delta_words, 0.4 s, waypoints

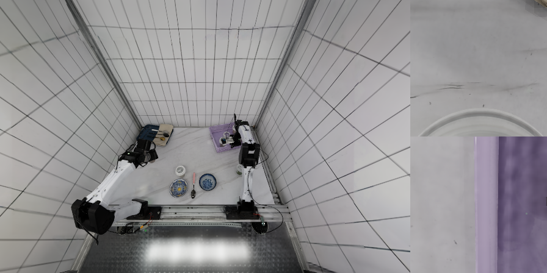R 214 831 594, -22 98 -1, -23 -5 97, 18. L -380 712 426, -23 81 54, 91 -1 42, 72. Camera 901, 0 77 64, 100 0 0

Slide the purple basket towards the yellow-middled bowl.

R left 6 up 3 near 1 ccw 1 close 16 L down 7 near 4 tipnear 2 cw 1 close 5
